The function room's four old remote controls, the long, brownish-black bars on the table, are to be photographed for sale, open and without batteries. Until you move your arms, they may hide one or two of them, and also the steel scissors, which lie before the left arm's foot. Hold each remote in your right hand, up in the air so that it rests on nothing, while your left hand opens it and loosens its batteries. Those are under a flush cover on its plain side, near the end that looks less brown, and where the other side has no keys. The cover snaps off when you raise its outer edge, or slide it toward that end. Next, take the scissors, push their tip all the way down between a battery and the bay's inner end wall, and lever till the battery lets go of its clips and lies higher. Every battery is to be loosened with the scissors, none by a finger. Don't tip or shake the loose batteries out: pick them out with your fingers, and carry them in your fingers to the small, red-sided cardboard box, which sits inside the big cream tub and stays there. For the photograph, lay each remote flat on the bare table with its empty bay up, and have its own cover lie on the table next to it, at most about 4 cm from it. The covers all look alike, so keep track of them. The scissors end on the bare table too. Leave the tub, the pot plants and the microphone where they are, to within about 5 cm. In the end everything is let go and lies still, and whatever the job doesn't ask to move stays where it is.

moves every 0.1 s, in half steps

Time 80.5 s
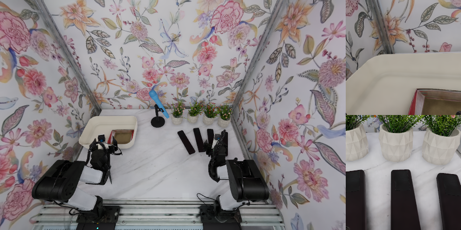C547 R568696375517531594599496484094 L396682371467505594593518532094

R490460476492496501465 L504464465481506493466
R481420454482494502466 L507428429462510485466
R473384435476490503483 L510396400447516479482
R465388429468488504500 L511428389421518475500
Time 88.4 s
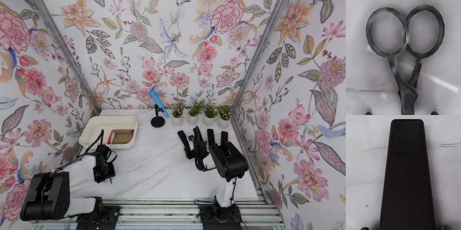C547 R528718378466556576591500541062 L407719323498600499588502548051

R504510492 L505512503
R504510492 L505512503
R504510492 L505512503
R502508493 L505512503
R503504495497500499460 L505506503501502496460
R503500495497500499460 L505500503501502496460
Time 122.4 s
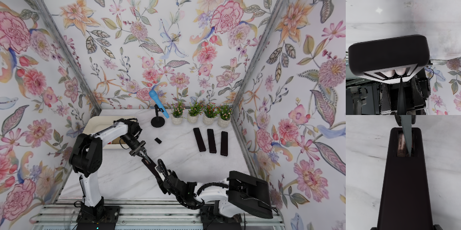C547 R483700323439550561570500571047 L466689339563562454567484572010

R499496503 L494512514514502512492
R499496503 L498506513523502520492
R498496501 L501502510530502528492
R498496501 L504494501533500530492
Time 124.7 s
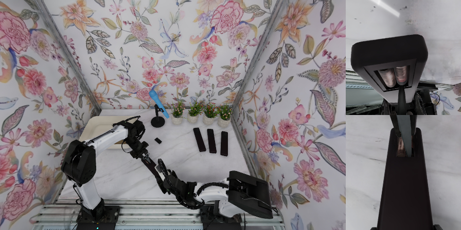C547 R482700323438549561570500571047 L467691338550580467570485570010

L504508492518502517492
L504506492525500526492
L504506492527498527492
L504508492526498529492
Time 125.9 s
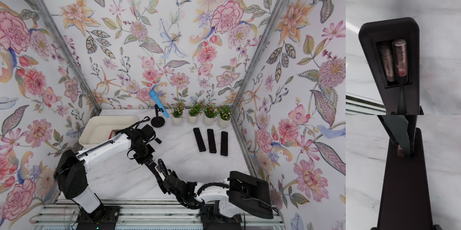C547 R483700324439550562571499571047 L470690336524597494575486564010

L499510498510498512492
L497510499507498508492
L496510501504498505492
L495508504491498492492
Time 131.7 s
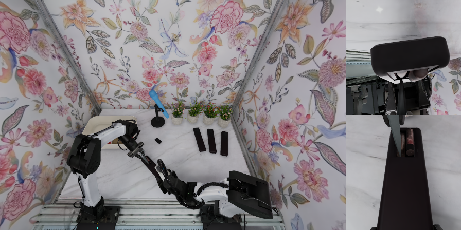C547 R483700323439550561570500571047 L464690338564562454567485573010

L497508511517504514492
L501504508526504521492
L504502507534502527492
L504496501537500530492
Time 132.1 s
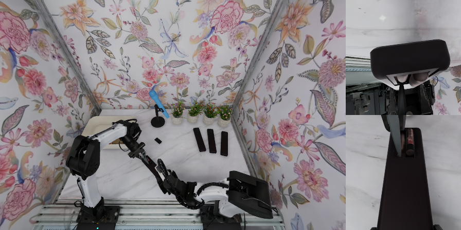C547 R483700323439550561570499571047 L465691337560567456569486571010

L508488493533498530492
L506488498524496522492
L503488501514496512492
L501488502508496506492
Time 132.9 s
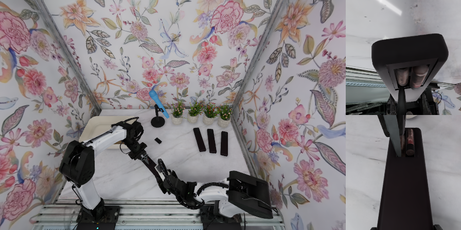C547 R482700324438549561571500571047 L466691336550579465570486570010

L501490502
R502504499 L503494501
R502506499 L503494501
R502506499 L503496501
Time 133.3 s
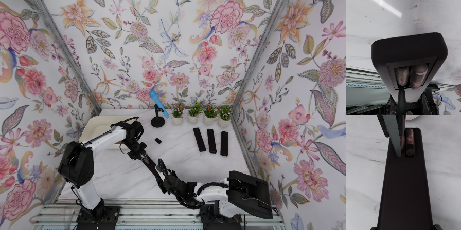C547 R482699324438549561571500571047 L465690336550580467570486570010

R502506499 L503496501
R502506499 L501496502
R502506499 L503496501
R502506499 L503496501
R502506499 L503496501
R502506499 L503496501
R502506499
R502504499
R502504499
R502504499
R502504499
R502504499
hold
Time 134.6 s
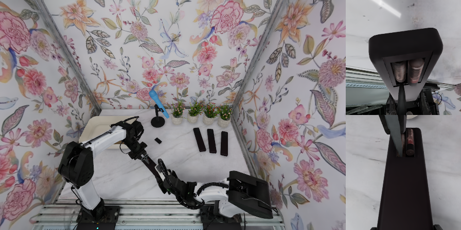C547 R482700324438549561571500571047 L466690336550580467570485570010

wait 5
L499508498
L497516497
L497514497
L498514494
L499514492509500508492
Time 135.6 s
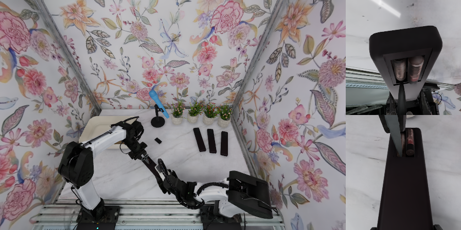C547 R482700324439550561571500571047 L466690336550580467570485570010

L503514491516500518492
L501512491525500526492
L502514493526498529492
L499518492525496532492
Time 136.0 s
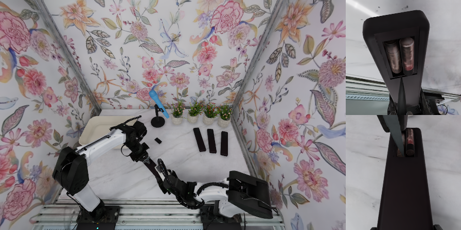C547 R482700323439550561570500571047 L468689335542588478573482566010

R498496501 L496522495525494534492
L492524501520494529492
L487524506516492524492
L486522509515492520492
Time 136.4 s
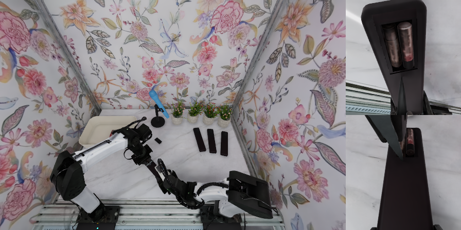C547 R482700323439550561570500571047 L470689333533593485575483563010

L487522506514494519492
L489520504514494519492
R498496501 L490520503512496519492
L489520506512496519492
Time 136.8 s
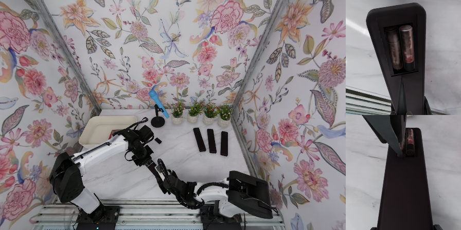C547 R483700323439550561570500571047 L470689333527596492576484564010

L489520506512496519492
R498496501 L489518506511496515492
R498496501 L488518508508494512492
R498496501 L485516511493494498492
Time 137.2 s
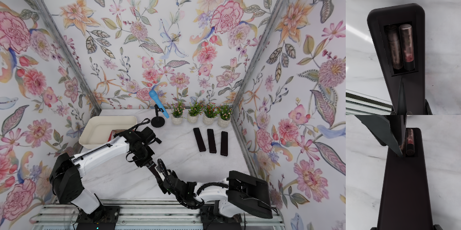C547 R482701323439550561570500571047 L470689332523597495576485563010

R498496501 L483514512481496487492
L483512512471498476492
L485512507466502471492
L494514500461506468492
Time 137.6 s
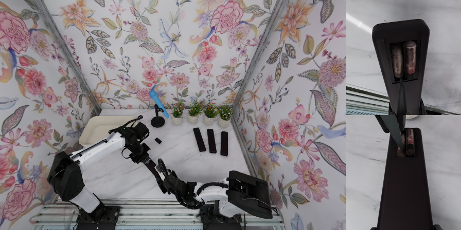C547 R482700324438549561570500571047 L466688336535593487571483568010

R503502501 L499514496457508465492
R503502501 L502504493469508474492
L503496491480508483492
L505488488487508494492
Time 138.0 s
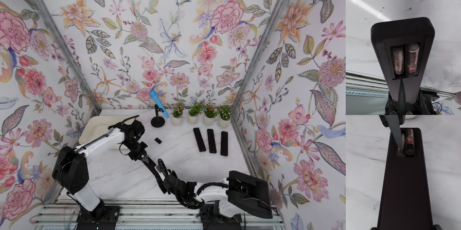C547 R482700324438549561570500571047 L466687336546585475570483569010

L504484492491506497492
L501486496492504501492
L498490494492502501492
L484494484492502502492
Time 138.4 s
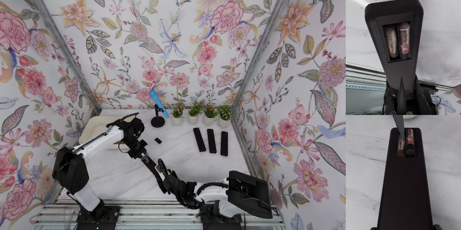C547 R482700324438549561571500571047 L467683336547585474571482569010

L474496472492502502492
L476498476492502502492
L481502481494502502492
L488510487494502502492
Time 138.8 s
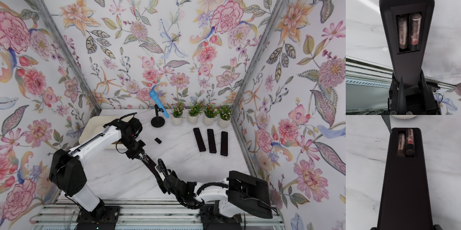C547 R482700324438549561571500571047 L465680334546585474571483568010

L491514490494502502492
L491514492494500502492
L491514492494500502492
L494512494
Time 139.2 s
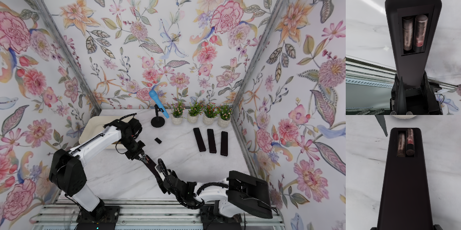C547 R482700324438549561571500571047 L464681333546584472571484569010

L497508497
L499504498
hold
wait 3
L508504504488500487492
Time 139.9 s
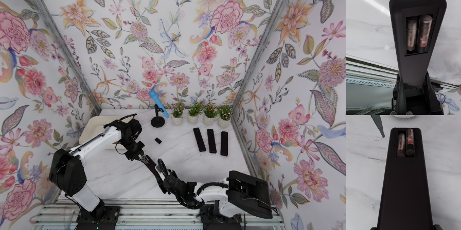C547 R482700324439550561571500571047 L464682333546584471571484569010

L513504508478498476492
L515510514469498470492
L516512518468500466492
L512512519473502467492
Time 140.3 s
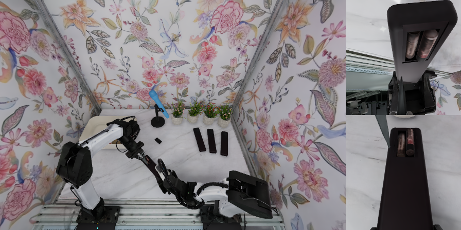C547 R482700324439550561571500571047 L464685335557572461567487573010

L509512520479504467492
L506504513488504475492
L508496506495504483492
L509488501499504490492
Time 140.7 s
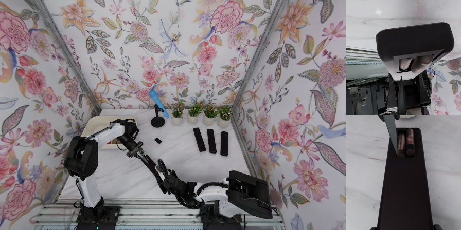C547 R482700324439550561571500571047 L464688337564563456567484573010

L509490501498502494492
L507492502
L507494502
L505496503
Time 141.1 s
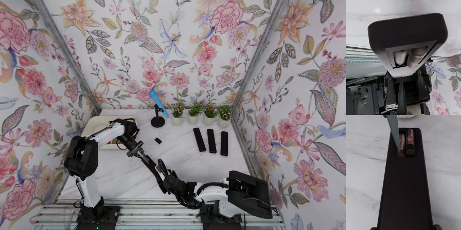C547 R482700324439550561571500571047 L464686337565562455567483573010

hold
hold
hold
hold
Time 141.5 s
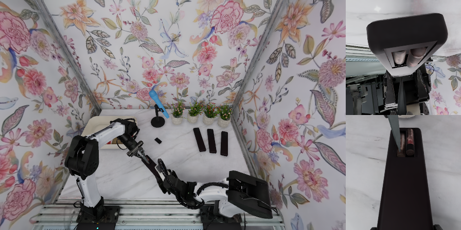C547 R482700324439550561571500571047 L464686337565561455567484573010

hold
L501508502
L501516504
L501520504
L501522502
L500518500
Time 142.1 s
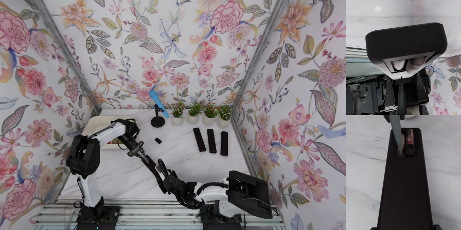C547 R482700324439550561571500571047 L465688338565561454567484573010

L499518498
L497516499
L497514499
L497512499
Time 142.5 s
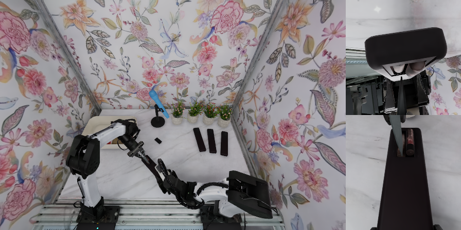C547 R482700324439550561571500571047 L465688338565561455567483573010

L499512496
L499512496
L499510498
L498506501
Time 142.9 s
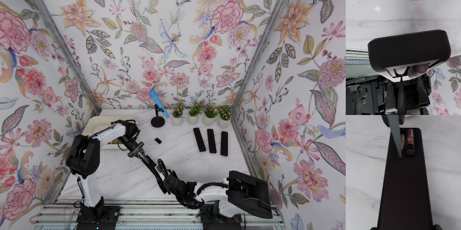C547 R483700324439550561571499571047 L465689337565561455566483573010

L498504501
L498504501
hold
R498496501
R498496501
R498496501
R498496501
R498496501
R498496501 L498502501
R498496501 L497504503
R498496501 L494506506501502504492
R498496501 L493508511503502503492
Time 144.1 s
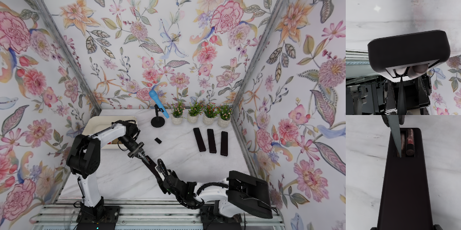C547 R483701323439551561571499571047 L465690337565561454567483573010

R498494501 L494508513509502510492
R496492501 L492508515518502515492
R496492501 L496504514526500523492
R496492501 L498500513533498530492
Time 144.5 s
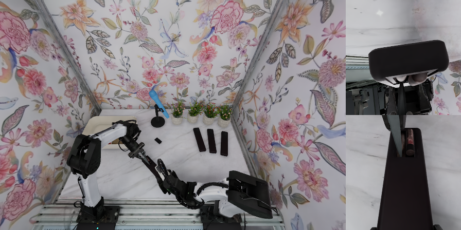C547 R483701323439551561570499571047 L465692338561565456568484571010

R498494501 L504490501533496531492
R498496501 L506486494531494530492
L505486496519492521492
L502486499510492512492
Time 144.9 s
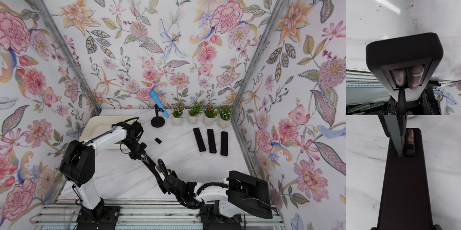C547 R482700324439550561570500571047 L466692337552578465571483568010

L501488502504492505492
L501488502503494501492
L500488500504496501492
L500488500504496501492
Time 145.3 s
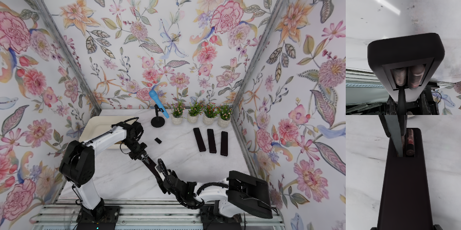C547 R482700324439550561570500571047 L466692337551579466570485570010

L500488500
L501488502
R502504499 L501492502
R504504499 L502494499
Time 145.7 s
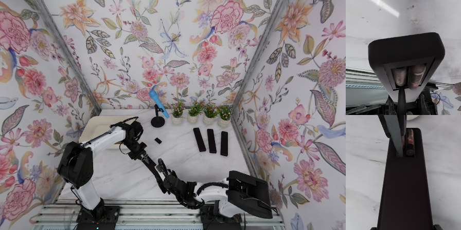C547 R482699324438549561570500571047 L466691337551580468569484570010

R504506499 L503496501
R504506499 L503496501
R504506499 L501496502
R504506499 L503496501
R504506501 L501496502
R504506499 L501496502
R504506499 L503496501
R504506499 L502496499
R504506501 L501496502
R504506499 L499504498
R503506497 L499512496
R504506499 L499512496
R504506499 L499512496
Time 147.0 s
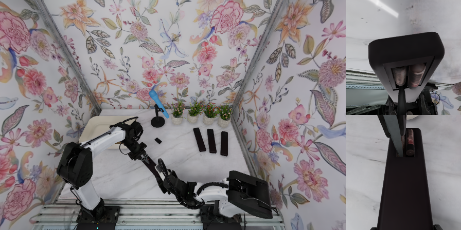C547 R482700324438549561571500571047 L466691337552580468569483570010

R502504499 L502510493509500510492
L503508491519500519492
L505508490526500529492
L503508491529498533492
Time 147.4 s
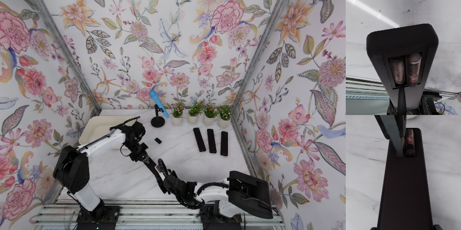C547 R482700324438549561571500571047 L467691336546585475571481568010

L503510491528496535492
R500504500 L503510491528494535492
L501512491522494529492
R499504498 L498512494516494522492
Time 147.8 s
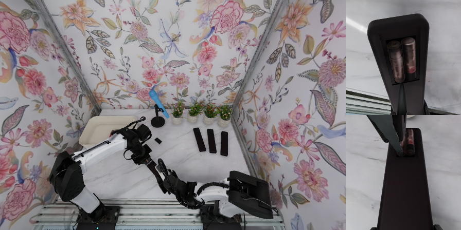C547 R483700324439550562571499571047 L469690334531595491575482564010

L497514497512494517492
R496498499 L494516500509494516492
L494516500509496516492
L494516500509496516492
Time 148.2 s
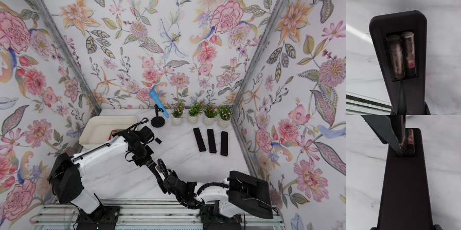C547 R483700324439550561571499571047 L469690334525597496575483564010

R496498499 L494516500511496515492
R496496499 L494514500511496515492
R496496499 L492512501508496512492
R496496501 L490512503505496509492
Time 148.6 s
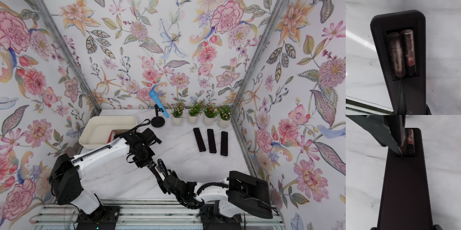C547 R483701324439550561571499571047 L470690333521598500576484563010

R498496501 L489510506495496497492
R498496501 L488510508484496488492
R498496501 L487508506475498481492
L489508506471500474492
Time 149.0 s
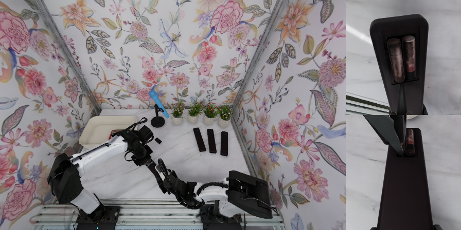C547 R482700324438549562571500571047 L468689334528596495573482566010

L492510501468504472492
R503504497 L496512499466506473492
R503504497 L497514497464506472492
R504504499 L499512498464506472492
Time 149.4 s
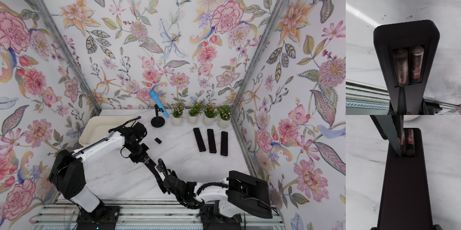C547 R482699324438549562571500571047 L466690335539590483570483569010

R504504499 L502496499474506477492
R504504499 L504486499485506486492
R504504499 L505480496491506492492
L501480497492504496492
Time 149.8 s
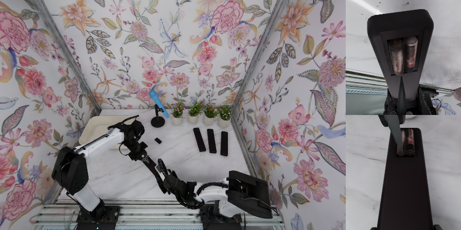C547 R482700324438550561571500571047 L467687336548584475570481569010

L497482499494502500492
L496484499494502502492
L484486488494500502492
L474488479494500502492
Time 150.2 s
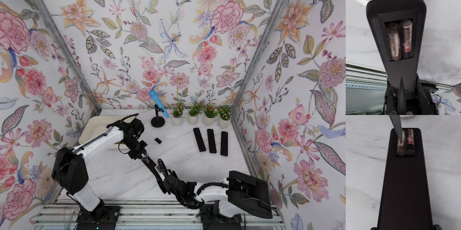C547 R482700324439550561571500571047 L467683335548584474570482569010

L475492481
L480498483
L488506489494502502492
L491512490492502502492
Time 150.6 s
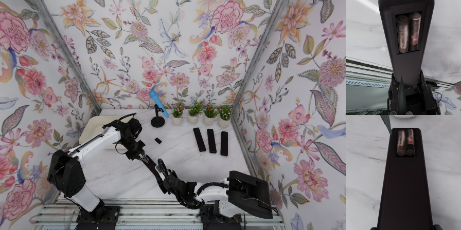C547 R482700324439550561571500571047 L465681334548584474570481569010

L491512492494500502492
L492512494494500502492
L492512496
L496506499
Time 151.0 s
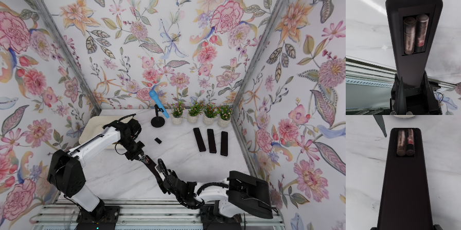C547 R482700324439550561570500571047 L464682333548584473570482569010

L497506499
L499506498
L500504500
hold
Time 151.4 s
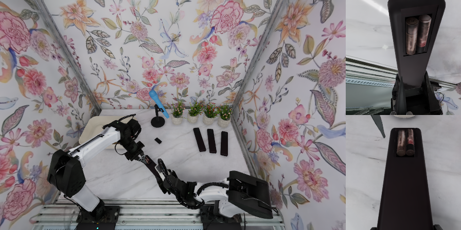C547 R482700324439550561570500571047 L464682333548584472570483569010

hold
hold
hold
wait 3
L470492493506498506492
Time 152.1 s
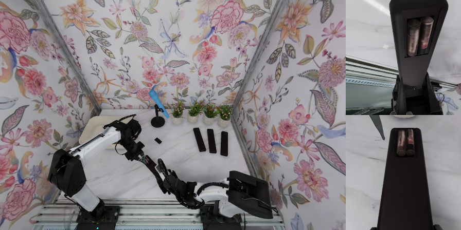C547 R482700324439550561570500571047 L463682333547584472570484569010

L442484483511498515492
L392494499535494543492
L356502515556490570492
L335514536570488589492
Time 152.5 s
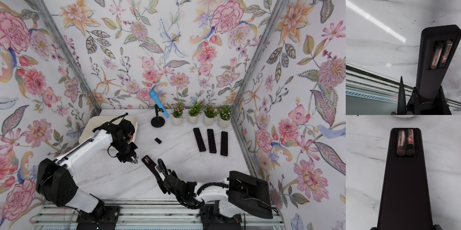C547 R482700324439550561570500571047 L453681332536591482571485569010

L324522554578482599492
L326538566580478598492
L331546571583478597492
L344558571582478587492
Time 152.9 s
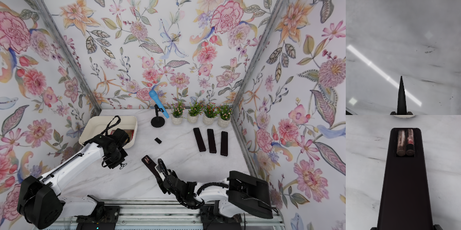C547 R482700324439550561570500571047 L425692335487598516571498571010

L358562575582480581492
L370566573579482571492
L380566570578486567492
L399554564569490558492
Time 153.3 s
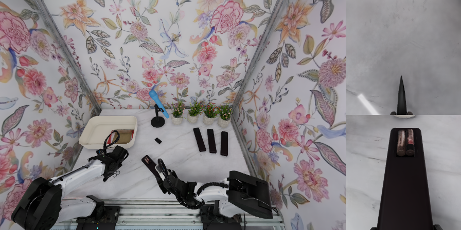C547 R482700324439550561570500571047 L405711335454582535567506574010

L418544560560492550492
L452518559549496535492
L475502554542498520492
L491494538530500507492
